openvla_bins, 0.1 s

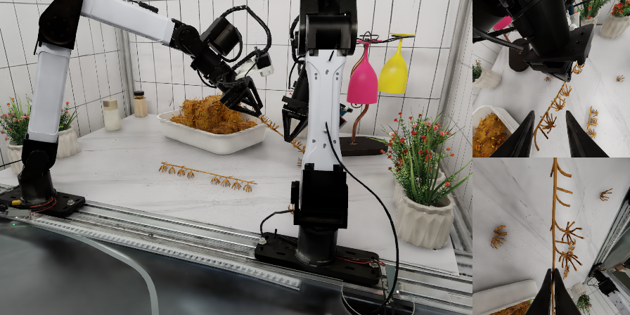R 130 -51 864, -33 93 16, -46 -1 -89, 3. L 51 -123 879, 73 63 28, -15 54 -83, 42. Camera 385, -1 -93 -37

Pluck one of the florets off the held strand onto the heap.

128 128 128 128 128 128 0 128 128 128 128 128 128 113
